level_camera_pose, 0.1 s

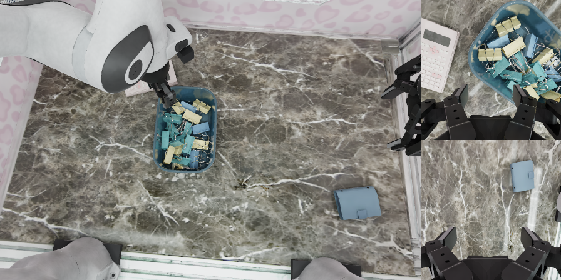R 316 442 163, -1 100 1, -6 1 -100, 85. L -125 608 295, -3 100 -5, 59 -3 -81, 60. Camera 754, 0 96 28, 100 0 0
R579610291499600501494501400085 L469652324497600495559497419060

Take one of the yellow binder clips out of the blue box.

L471655325497600494562497422060
